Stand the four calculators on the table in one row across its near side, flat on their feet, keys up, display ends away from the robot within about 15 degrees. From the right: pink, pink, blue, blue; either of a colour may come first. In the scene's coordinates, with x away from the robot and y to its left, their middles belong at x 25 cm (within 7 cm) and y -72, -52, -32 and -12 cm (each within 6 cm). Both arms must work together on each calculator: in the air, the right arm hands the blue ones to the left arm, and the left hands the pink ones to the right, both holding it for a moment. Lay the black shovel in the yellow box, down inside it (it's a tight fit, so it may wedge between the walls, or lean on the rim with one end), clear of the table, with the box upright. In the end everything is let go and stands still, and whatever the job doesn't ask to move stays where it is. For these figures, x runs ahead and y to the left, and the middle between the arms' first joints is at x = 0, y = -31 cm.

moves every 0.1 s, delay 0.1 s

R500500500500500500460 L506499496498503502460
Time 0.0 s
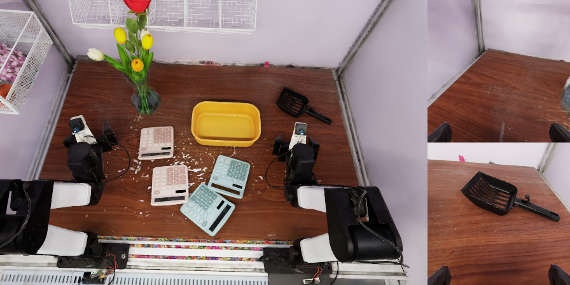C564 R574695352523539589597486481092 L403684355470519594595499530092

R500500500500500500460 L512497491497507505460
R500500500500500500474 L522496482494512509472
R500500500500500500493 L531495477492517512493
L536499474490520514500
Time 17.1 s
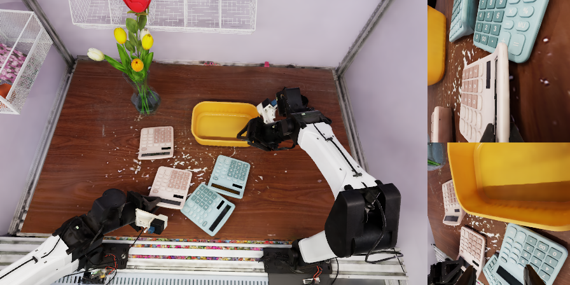C564 R526679341438576519576564489046 L462702297565562544486567427014

L499467500503495499490
L500455502503495498490
L501447503504494497490
R497498499499501501500 L502442505503493497490
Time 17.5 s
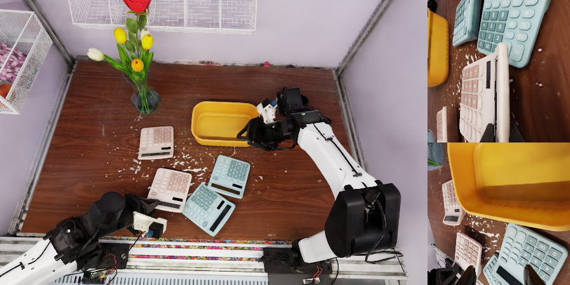C564 R526679341438576519576564489046 L462695294564563543485566426014

R495496498498501503500 L503442505503492497490
R495495498497501504500 L502450506503492497490
R493492498496502505500 L503453508503490497490
R491491497495503506500 L504452511503488497490
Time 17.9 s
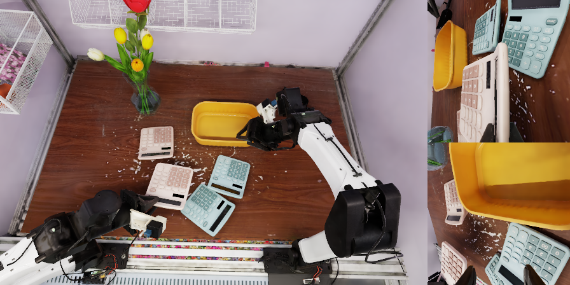C564 R525678341437575519575566488046 L464681293564562545487566426014

R491491496494503506500 L507449512503487496490
R488490493492503507500 L511448522504482495490
R486486492491503509500 L514451530504477495490
R487488492492502508500 L511460530504478496490
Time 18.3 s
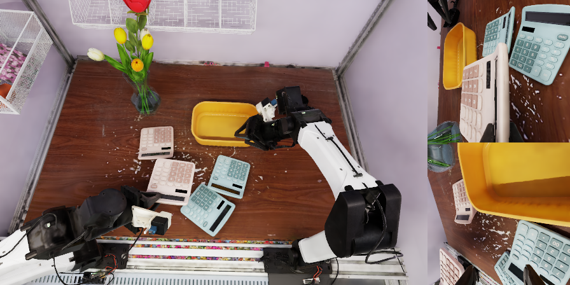C564 R523676340433572518570569484046 L468670294560564547491565424014

R486486491491503509500 L512468535505475496490
R484484491490503510500 L512473539506472495490
R482480491489504511500 L515475543507470495490
R481477491489504512500 L517473545508468494490
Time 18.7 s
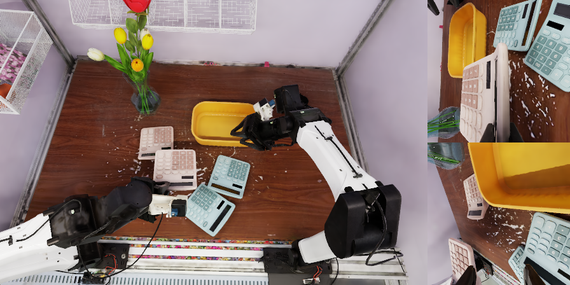C564 R519672339427567515564574477046 L473668301546569556501563422014

R482477490488504512500 L518475545510468493490
R482477490488504512500 L518473545511468492490
R483478492489503512500 L517475544512468492490
R485480493490503510500 L515476541512470492490
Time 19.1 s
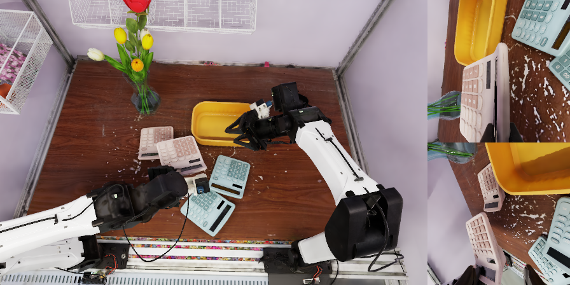C564 R514666337421560512554578468046 L480669312527570566517564425014

R488484496493502508500 L509477534512475493490
R490486497494501507500 L504479528512478494490
R491488497496501506500 L501480525511481496490
R492489497496501505500 L501482523510483497490
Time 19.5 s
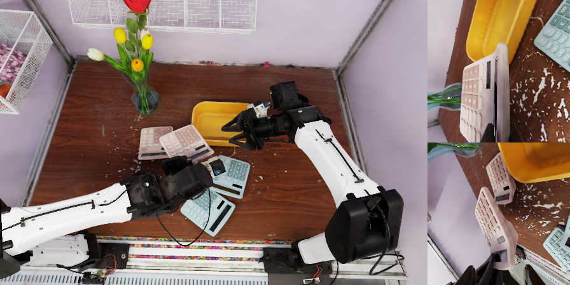C564 R511662336417555509547579461046 L485669319514567573533566433014

R493491497497501504500 L500482521510485498490
R494492498498500504500 L498482518510487498490
R495492498498500504500 L498482517510488498490
R494492498498500504500 L498482517509488498490
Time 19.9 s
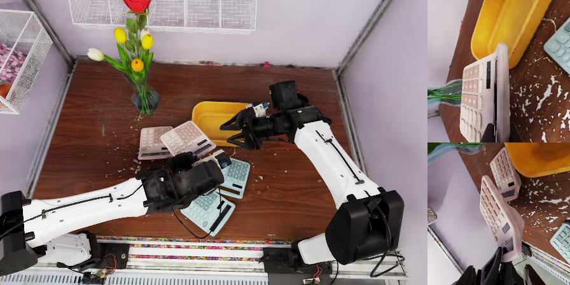C564 R510660336415552508544579458046 L488670323508565575539567437014

R494491498498500504500 L499483517509488498490
R494491498498500503500 L498483516509489499490
R495493498 L495483514509491499490
R496494499 L493482512509492499490
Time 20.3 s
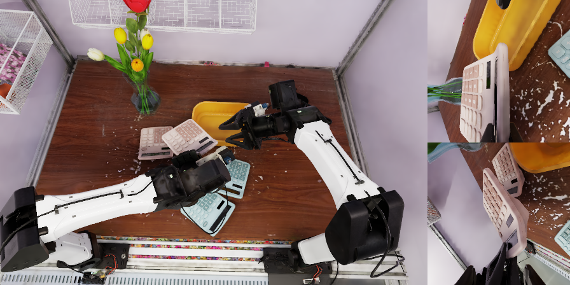C564 R509659335414550508542579456046 L489670324504565576542568440014

R497496499 L493481511509493499490
R497496499 L493481511509493500490
R497496499 L493481511509494500490
R498496499 L494483510508495500490
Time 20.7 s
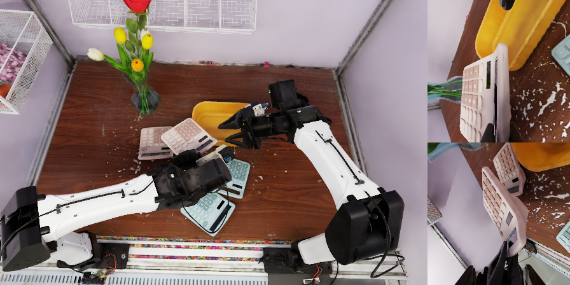C564 R509659335414550507542579456046 L489669325503563577544569442014

R499497500 L495489508506496500490
R500498500 L496492506504497500490
L499494503503498499490
L500496501
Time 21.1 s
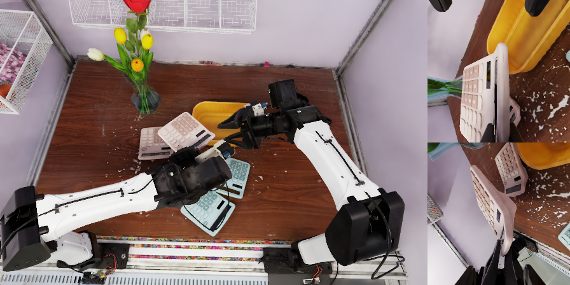C564 R508658335413549507541580456046 L488666327500559581546572447014

hold
hold
hold
hold
R496504501501500501500
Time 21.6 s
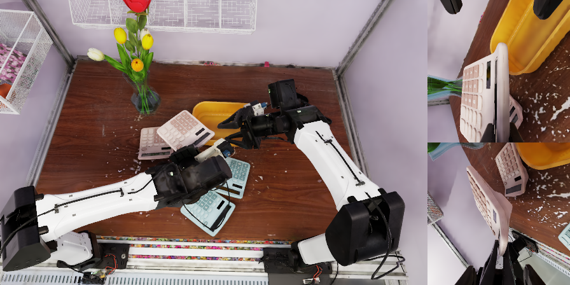C564 R508658335413549507541580456046 L487666328499558581546572449014

R492508502501501502500
R487514502501501503500
R484520501499501503500
R488517502
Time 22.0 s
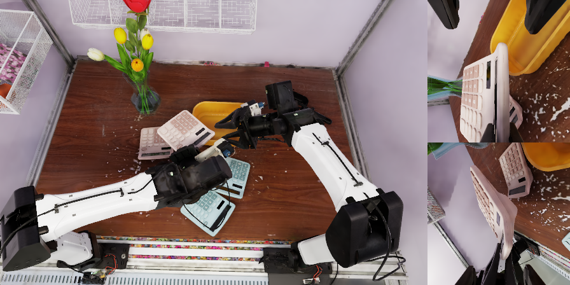C564 R505659335412547508540582458046 L488666328499558581547572449014

R488514504
R489514505
R489519504
R491522503497502499500
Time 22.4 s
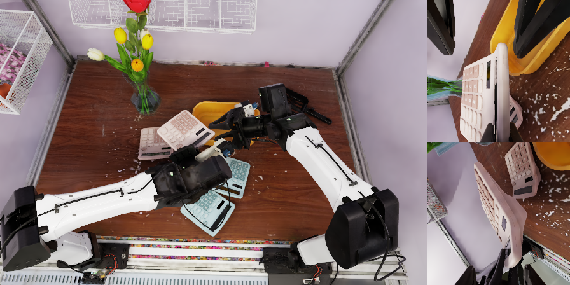C564 R501659336410544509537584460046 L488666328499558581547572449014

R495523504496502498500
R495524505496502497500
R494524505497502497500
R493524505497502497500
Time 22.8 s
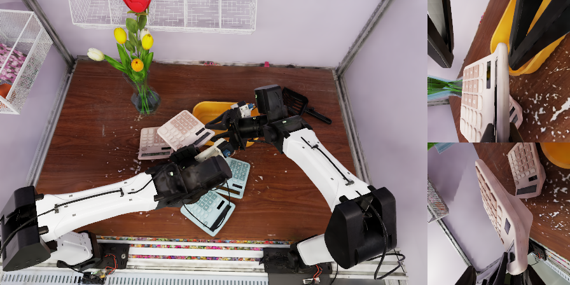C564 R499659336410542509536585460046 L488666328499558581547572449014

R494524504497502496500
R497523505497503496500
R499522505497503496500
R499522505497502496500
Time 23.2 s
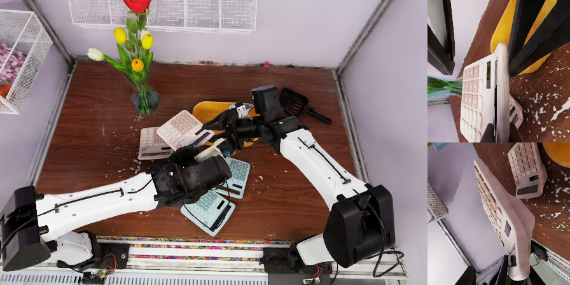C564 R497660336410542509535584460046 L487666328499558581547572449014

R499521504497502496500
R499521504498502496491
R500520504498502496491
R501516504498502497486 L503498500
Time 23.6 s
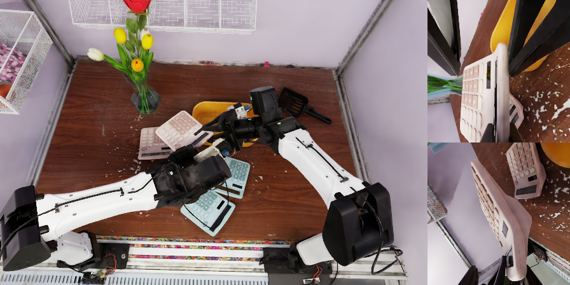C564 R497662336410543508536584459040 L486666328498559581546572449014

R501509503499502498490 L504497500
R501501500500500500467 L502498500
R501496499500500501472
R500494499501499501486
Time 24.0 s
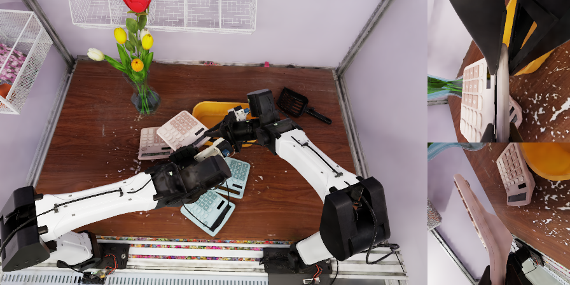C564 R497667337412546509538582456015 L487666328499558581547572449014

R500495498501499501486
R500495499500499501486
R500495499
R500495499
R500495499
R500495498
R500495498
R500495499
R500496499
R499496498
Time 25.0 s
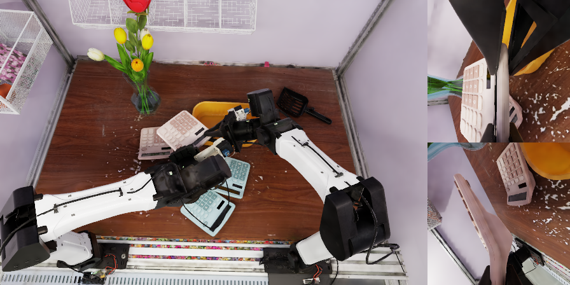C564 R497667337412546509538582456015 L487666328499558581547572449014

R499497498
R499497499
R499497499
R499497499
R499497499
R499497499
R499497499
R499497499
R499498500
R499498499
R499498500
R499498499
R499498500
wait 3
L499502501499500501533
L499501500499500501533
L500501500499500500525
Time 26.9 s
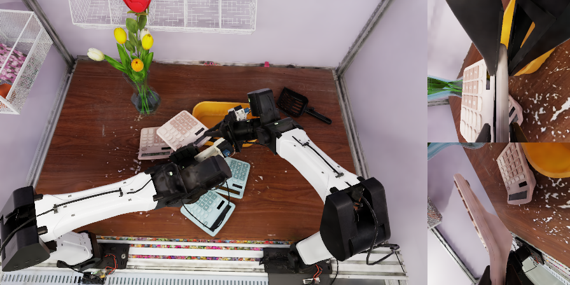C564 R497666337411545508538582456015 L488665328500558581547572449033

R501501503
R502503504501502498490 L499497491
R502503504501502498490 L499493483499500501500
R507504503504500496490 L493496475498497506500
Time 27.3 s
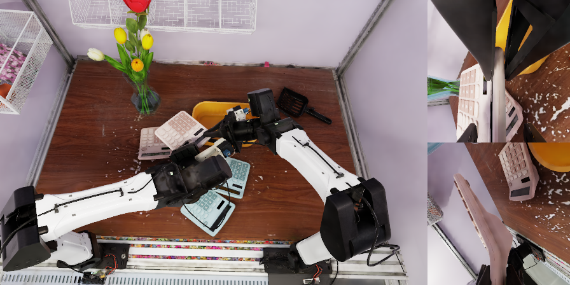C564 R496665336410544507537582457015 L488665327499559581546572448045

R512506502507498493490 L486500470497495510500
R521507499511493488490 L476516478495491516500
R528509494514489485490 L467532486494489522500
R535511491515486482490 L471528493495491518500
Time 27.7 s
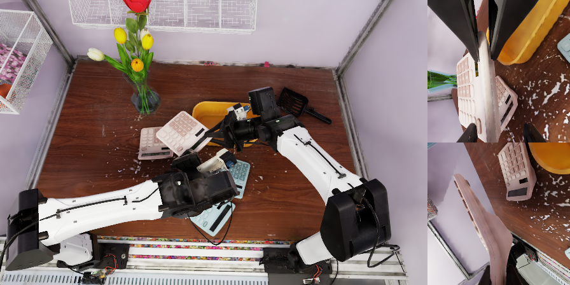C564 R498664336412548506543583464015 L487666319493561579541574447045

R538515485514483481490 L478515495498494511500
R540516482513481480490 L484502497500496505500
R540517480512480479490 L488499498501497503500
R541518479510480479490 L489499499501498502500
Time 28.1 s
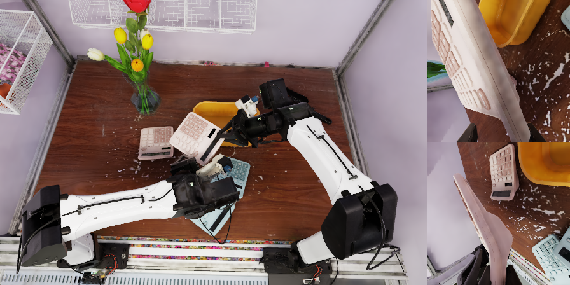C564 R508662334420559504558580487015 L483671318483562577535577446045

R542519479509479479490 L491499499
R543518480508478479490 L492500499
R543517481507478479490 L493500499
R543516482506478479490 L494499499
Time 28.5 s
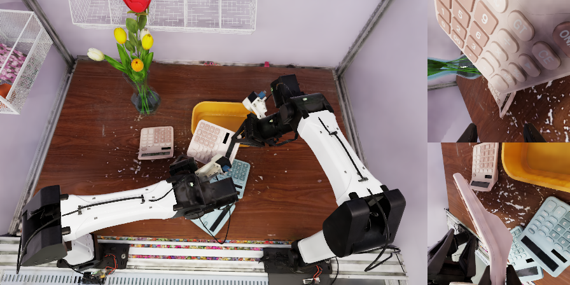C564 R518662331430572501572569510015 L482671318481561577535578447045

R544517483504477478490 L497498500
R545517483503477478490 L498498500
R546517483502477478490
R546518482501477478490 L492513501497497507500
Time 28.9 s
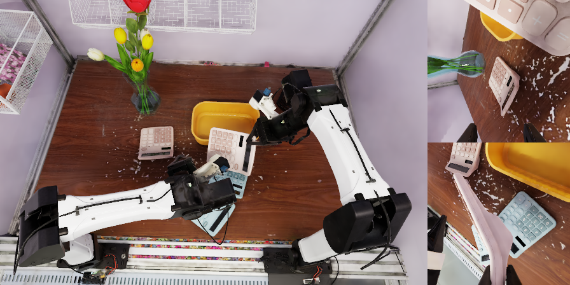C564 R529661329444583500578553534015 L481671318481560577534578448045

R545518482500476478490 L485526503495494514500
R534518483497482483490 L486526503496495514500
R534518483496482483490 L484534505494494518500
R537518484496481482490 L482535507494493520500
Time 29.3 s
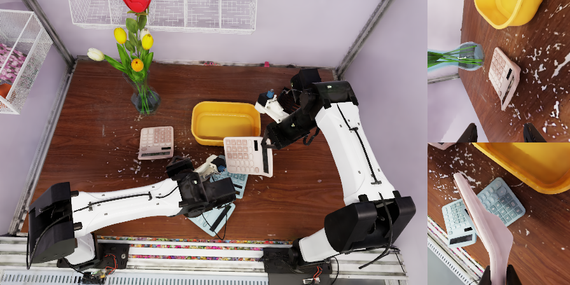C564 R539662327458591499577536552015 L477676319472560575529580447045

R542517483497478480490 L479540512492491523500
R545516483497477479490 L479541516492490524500
R545515482496476478490 L483535518492490522500
R545514481495476478490 L485529519493491520500
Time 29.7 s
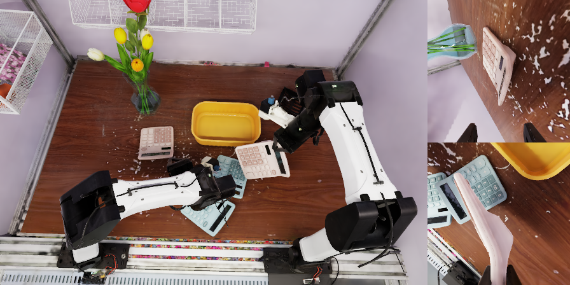C564 R549664326473596498571521567015 L470688323451556567516581444045

R545513479494475477490 L487523515494493516500
R546512478493475477490 L488519511494495514500
R546513476490475477490 L492511505496497510500
R546514475488476477490 L497506502497499507500
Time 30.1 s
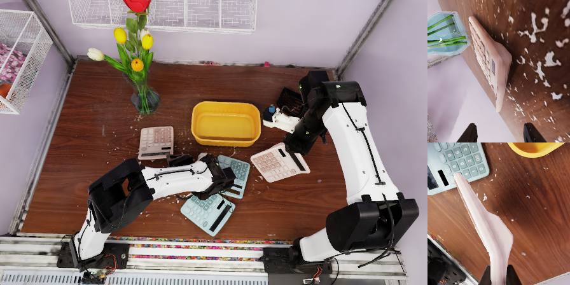C564 R559666325492600498557506582015 L467695328439551560510580441045

R545515476485476477490 L498503500498500505500
R544516477483476477490 L499503500498500504500
R543516479481476477490 L499504499497500504500
R542518479478477477490 L499504499497499504500
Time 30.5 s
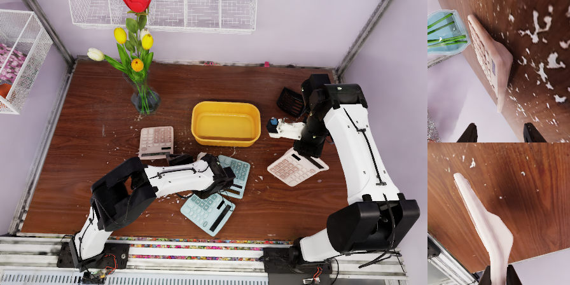C564 R568667324510599496538500592015 L466696329438550560508581441045

R541520481475478478490 L499504499498500504500
R540523482473478478490 L499504499498500503500
R537525483471479478490 L499502499
R535524484470479478490
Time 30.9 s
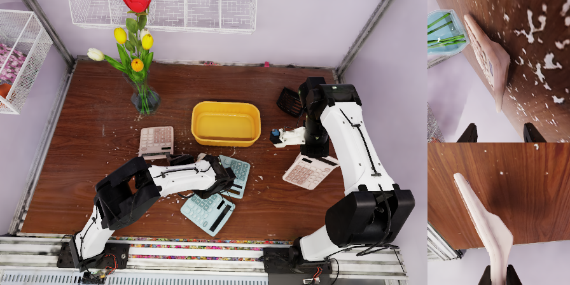C564 R576671324526596489520506598015 L466696329436549559506580440045

R533524486469480478490
R531524486468481479490
R529525485467482480490
R526525485467482481490
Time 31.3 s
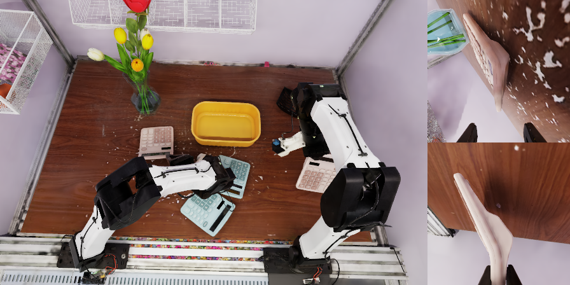C564 R582677325541588478507521598015 L466696328435549559505580440045

R522527483468485484490
R520528482468487486490
R517530481469490488490
R515531481469491489490
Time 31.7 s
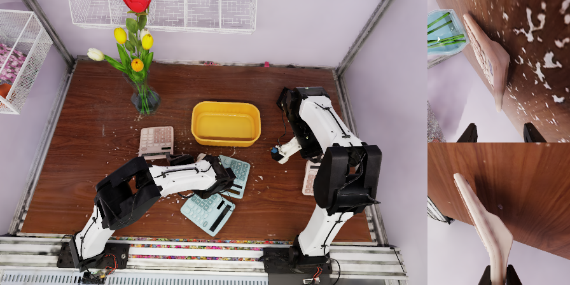C564 R585687326551580468500537593015 L466696328436549559505580440045

R514529481472493491490
R513525482475494492490
R510522483479495494490
R508521486482497495490
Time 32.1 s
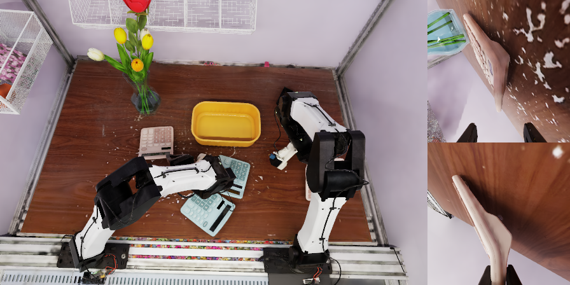C564 R587694325556572459498551586015 L466696328436549559505580440045

R507520488485498496490
R507520490487498496490
R506520492488499496490
R506519492490499496490
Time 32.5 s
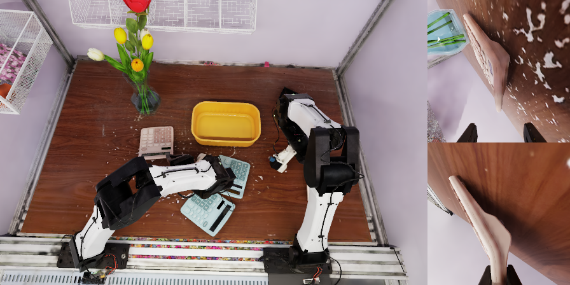C564 R587697325557569456496556582015 L466696328436549559505580440045

R506520493491499496490
R506522494492500496490
R505523494492500496490
R505522494493500496490
